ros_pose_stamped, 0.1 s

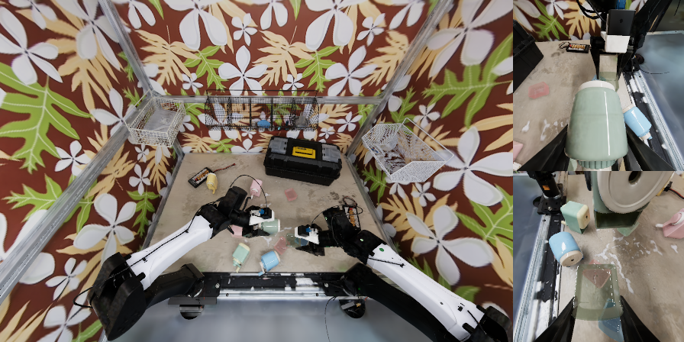R 140 -110 110, 10 73 -67, 99 -13 1, 53. L 179 22 174, -4 -83 -56, -100 6 -2, 57. Camera -44 63 795, 63 0 -78, 0 -100 0
right_pose: {position: {x: 0.1401, y: -0.1099, z: 0.1102}, orientation: {x: -0.685, y: -0.605, z: -0.309, w: 0.263}}
right_gripper: {position: 0.0532}
left_pose: {position: {x: 0.1788, y: 0.0224, z: 0.1741}, orientation: {x: 0.603, y: -0.645, z: 0.327, w: 0.337}}
left_gripper: {position: 0.0572}

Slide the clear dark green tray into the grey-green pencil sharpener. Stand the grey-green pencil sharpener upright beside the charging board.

right_pose: {position: {x: 0.1224, y: -0.0989, z: 0.1115}, orientation: {x: -0.677, y: -0.610, z: -0.305, w: 0.277}}
right_gripper: {position: 0.0122}
left_pose: {position: {x: 0.1472, y: 0.0393, z: 0.1750}, orientation: {x: 0.605, y: -0.648, z: 0.311, w: 0.344}}
left_gripper: {position: 0.0158}
